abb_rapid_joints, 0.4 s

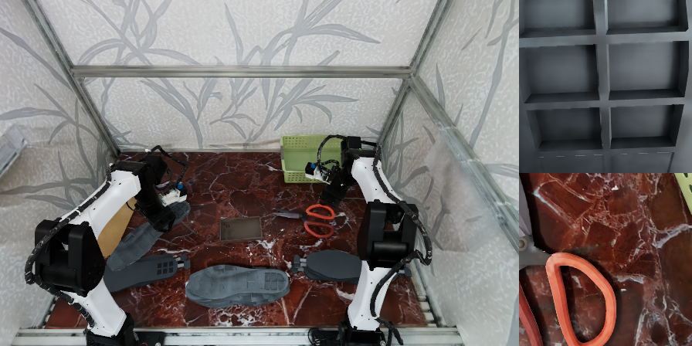R joints -3 114 98 -60 -14 -67, 437 -295 117, 25 23 -94, 88 -46 12, 86. L joints -9 102 85 -74 0 32, 317 250 120, -3 -1 -100, -66 -75 2, 67. Camera -124 -59 888, 64 0 -76, 0 -100 0
T_ROB_R: MoveAbsJ [-3.4,114.4,97.9,-60.0,-14.2,-66.7], vmax, fine, tool0;
T_ROB_R: g_MoveTo 86.5;
T_ROB_L: MoveAbsJ [-9.0,101.9,84.8,-74.1,-0.3,31.8], vmax, fine, tool0;
T_ROB_L: g_MoveTo 67.2;

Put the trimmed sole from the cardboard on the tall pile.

T_ROB_R: MoveAbsJ [-4.0,124.4,109.7,-72.7,-14.7,-77.0], vmax, fine, tool0;
T_ROB_R: g_MoveTo 75.3;
T_ROB_L: MoveAbsJ [-17.9,95.8,81.6,-74.5,0.9,30.6], vmax, fine, tool0;
T_ROB_L: g_MoveTo 26.5;
